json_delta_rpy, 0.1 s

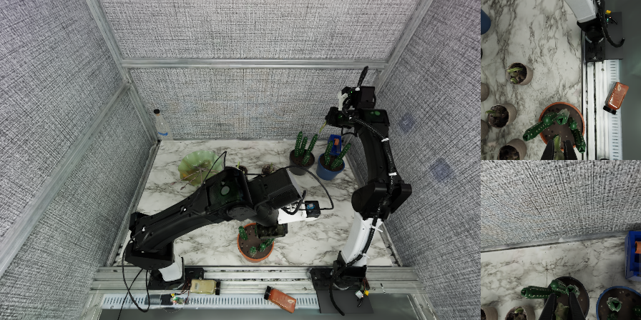R 543 -307 343, 78 14 -61, -2 -97 -25, 10. L 79 -43 355, 12 -51 -85, -99 -1 -13, 9. Camera -134 70 876, 64 0 -77, 0 -100 1

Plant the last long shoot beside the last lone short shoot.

{"right": {"position": {"x": 0.0, "y": 0.1, "z": 0.3}, "grip": 0.08}, "left": {"grip": 0.08}}
